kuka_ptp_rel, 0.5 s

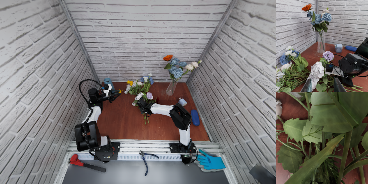R joints 49 115 75 -25 22 23, 347 -5 31, 53 3 -84, 31 -94 16, 9. L joints 15 78 46 30 80 1, 339 219 295, 41 -91 0, -91 -41 2, 29. Camera -131 64 894, 63 0 -78, 1 -100 1

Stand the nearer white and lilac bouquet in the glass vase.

R: PTP_REL {A1 0.50, A2 -4.22, A3 -0.30, A4 -2.67, A5 1.13, A6 -0.15}
R: GRIP(0.0)
L: GRIP(30.2)
